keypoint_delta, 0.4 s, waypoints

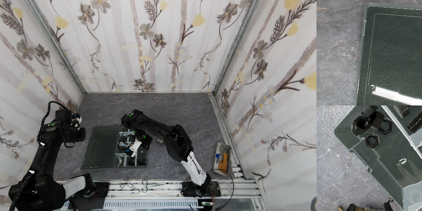R -78 780 332, 17 97 -19, -75 25 62, 26. L -441 725 366, -5 95 32, 99 0 16, 20. Camera 887, 0 77 64, 100 0 0

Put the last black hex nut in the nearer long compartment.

R524491537468510508510499528 L500500500495500499504500501
